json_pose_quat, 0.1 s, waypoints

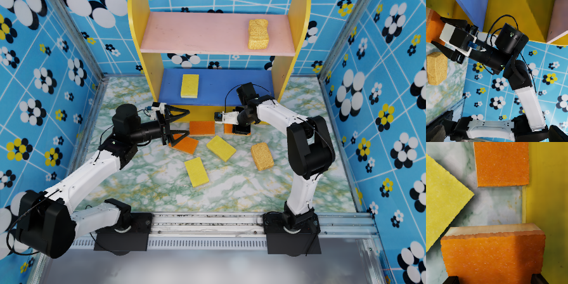R 383 -108 77, 25 32 -91, 97 -5 25, 56. L 271 69 268, 36 -92 -15, 18 -9 98, 93. Camera -151 -25 899, 49 1 -87, 0 -100 0
{"right": {"position": [0.383, -0.108, 0.077], "rotation": [0.028, -0.693, -0.689, -0.207], "gripper": 0.056}, "left": {"position": [0.271, 0.069, 0.268], "rotation": [0.646, 0.735, 0.189, 0.076], "gripper": 0.093}}

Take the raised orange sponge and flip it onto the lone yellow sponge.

{"right": {"position": [0.383, -0.073, 0.172], "rotation": [0.022, -0.577, -0.692, -0.434], "gripper": 0.043}, "left": {"position": [0.271, 0.069, 0.269], "rotation": [0.649, 0.733, 0.188, 0.077], "gripper": 0.094}}
